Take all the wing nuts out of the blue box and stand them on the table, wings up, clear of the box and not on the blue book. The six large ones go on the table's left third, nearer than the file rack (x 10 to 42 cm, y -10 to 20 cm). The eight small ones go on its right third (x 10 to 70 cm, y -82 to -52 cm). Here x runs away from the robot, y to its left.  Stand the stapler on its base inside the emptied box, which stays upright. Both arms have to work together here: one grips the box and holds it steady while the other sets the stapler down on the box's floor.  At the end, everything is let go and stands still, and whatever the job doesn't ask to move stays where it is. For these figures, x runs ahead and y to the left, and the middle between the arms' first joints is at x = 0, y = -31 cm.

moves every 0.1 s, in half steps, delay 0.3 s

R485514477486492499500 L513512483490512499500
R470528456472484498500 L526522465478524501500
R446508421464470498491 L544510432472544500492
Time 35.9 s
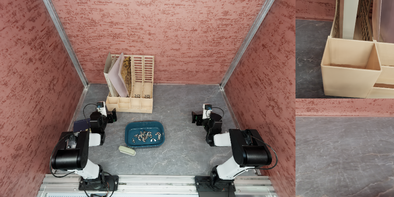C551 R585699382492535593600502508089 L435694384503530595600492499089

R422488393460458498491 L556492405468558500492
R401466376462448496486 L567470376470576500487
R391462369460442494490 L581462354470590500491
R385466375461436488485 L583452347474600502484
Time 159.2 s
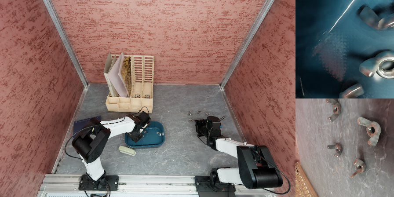C551 R578708368485559579510581442013 L477719348488597521568524431011

L500498500500500500495
L500500500500500500495
L500498500500500500507
hold
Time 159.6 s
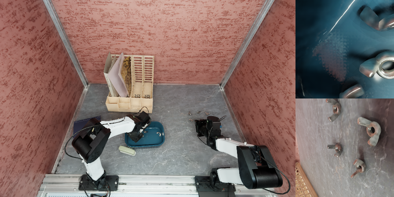C551 R578708368485559579510581442013 L477719348487597521568524431008

hold
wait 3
R489508489492490498519 L494484494496500502500
R477514481486480495519 L489470487494500506500
R456516471478462491510 L487448479492498506500
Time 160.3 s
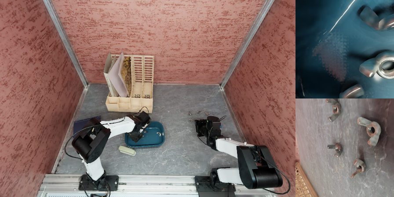C551 R578708368485559579510581442013 L477719348487597521568524431008

R438508468475446489500 L489428477492498504500
R422494469475432485500 L498390474488486493500
R414488465475422481500 L504360470485476483500
R408490461475418477500 L492372492476442459500
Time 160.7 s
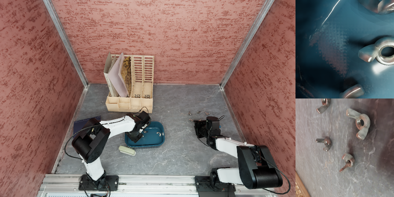C551 R575710366480564574518577438032 L476717346484597517567523430008

R410496457474418472500 L471398510467412440500
R413502453476416469500 L444444527464394426500
R417502451478416467500 L444468535469392420500
R421498453482416465500 L450478541487398413500
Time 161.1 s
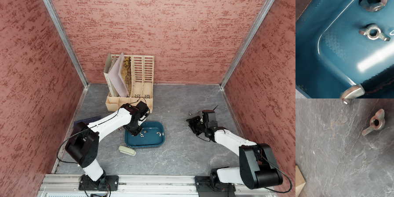C551 R563705365463572559546569445032 L476698347496599509580509440008

R420496455486416465500 L451480549501400410500
R422496457492416465500 L445482559519400409500
R424494458496416464500 L438480571533400412500
R428494460500414462500 L436484570545408422500
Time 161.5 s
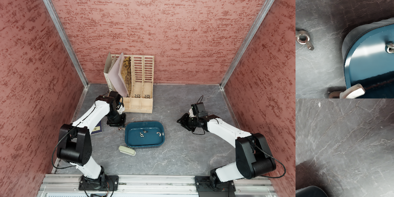C551 R548703363456582537576556466032 L461696353528596502596472497008

R430492464504414462500 L434484570552416433500
R430492466510414465500 L442486565555432449500
R432494466514412465500 L446486561554442461500
R430492466518412469500 L457488556554456473500
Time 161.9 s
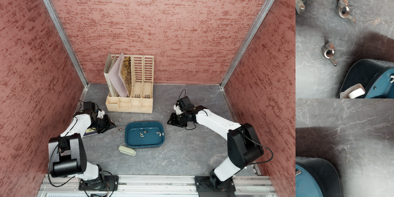C551 R533700361457588521590543505032 L446701357552579533566438543008

R428492470520412471500 L461492552551464481500
R429490476521420477500 L470504542543474488500
R431492480521428481500 L478520535534482494500
R445510485515448487500 L489528525524492497500
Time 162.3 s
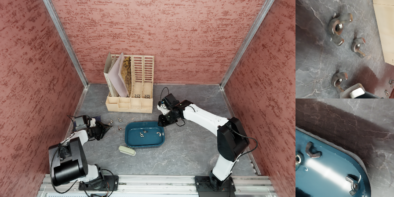C551 R518698358462592513583528548032 L438708359550562560537422550008

R455528489509466490500 L493528520520498499500
R477538489500482492500 L495520518516500501500
R486536491496492494500 L499516510510500499500
R494520492496496496500 L500512504
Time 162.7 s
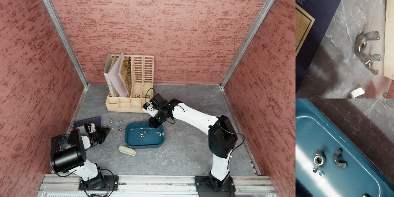C551 R505697357464592512563515576032 L436718360546557568528418549008

R496512492 L500512498
R499510490 L498512494
R501510490496498496500 L498512494
R501510490496498496500 L498512494
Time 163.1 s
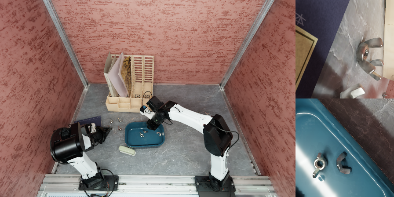C551 R502701356465593511560513579032 L436720362548552571528414544008

R501510490494498496500 L498512494
R501510490494498498500 L498512494
R502506492 L500510494
R502498494 L500510494
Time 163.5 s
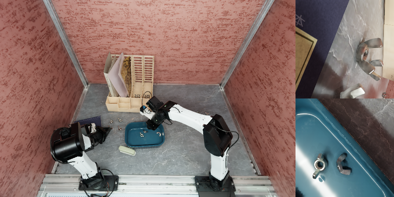C551 R502701356465593511560513579032 L436720362548551571528414543008

R500496496 L500510494
R500496496 L500510494
R498494498 L500510494
R498496500 L500510494
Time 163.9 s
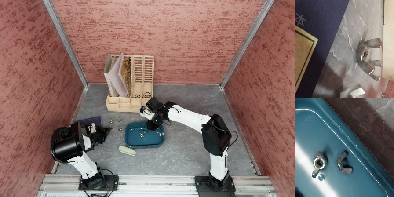C551 R503703355467594510560513579032 L436720362548551572527414543008

R498496502 L498510494
R498496502 L498510494
R500496502 L498510494
L500508494
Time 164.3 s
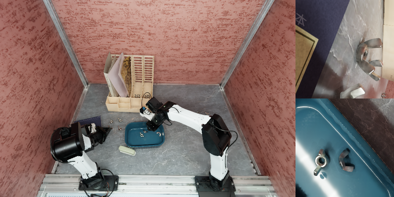C551 R503703355466594508559514579032 L436720362548551572527414543008

L498508496
L498508496
L498508496
L500506496
L500508496
L498508496
L498508496
L498508496
L498508496
R486514505504492502495 L500504492496500500514
R473532508506486504495 L503500490494502500508
R467552510504486502494 L503498476494506498500
R465574508502490500494 L498506462490506497500
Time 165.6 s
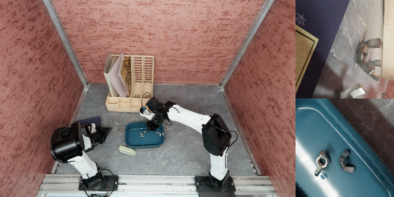C551 R502702355466594508559514579031 L436720362547551572527414544010

R472576502498494498495 L495494448488506493500
R476564501 L496484436486504491500
R482554499 L497454446490504493500
R486552497 L498424464498504494500
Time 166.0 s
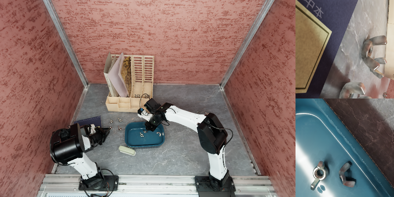C551 R499708357465593509555513583022 L435720360547553570527415545016

R490554493496500498500 L494408498514506501500
R492556492494500496500 L482398529530508508500
R497546490494500496500 L484416537532510508500
R499536490496500496500 L488432535530510508500
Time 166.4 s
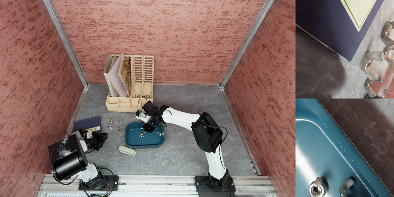C551 R496713357464593509554513583021 L434718350547560565523421557016

R500528492 L492440532530510506500
R500526492 L492438534532508506500
R502526492 L490436537534508508500
R505526490496502496500 L490436537534508508500
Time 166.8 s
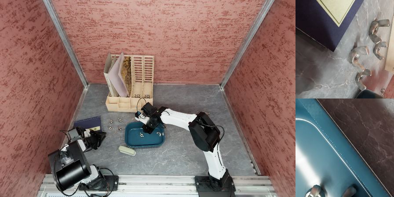C551 R495716357464593508553513584021 L432714349546561564523422558016

R505524490496502496495 L492442536532508506500
R504518494496502496495 L496456528524508503500
R502508500498502498494 L503474516516506499500
R500502502500502500494 L504486506508504498500
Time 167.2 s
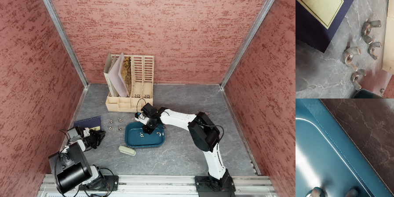C551 R495717357464593508553513584021 L432712350545560566525420555016

R502502502500502500494 L504494502
R502502502500502500495
R502502500498500498495
R504502498498500498495
